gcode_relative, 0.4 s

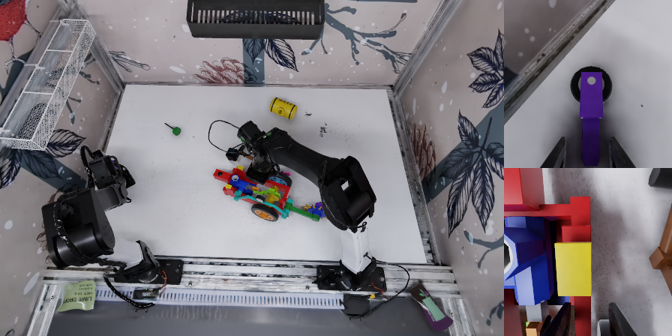R 305 -15 52, 7 15 -99, 93 -37 1, 34. L 300 470 21, 56 40 -72, 58 -81 -1, 37. Camera -100 -22 908, 45 3 -89, 4 -100 -1

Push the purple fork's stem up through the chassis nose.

T1 G91 G1 X0.6 Y0.9 Z-4.3 A0.0 B0.0 C0.0 S35.2
T2 G91 G1 X2.8 Y1.7 Z-3.5 A0.0 B0.0 C0.0 S37.0
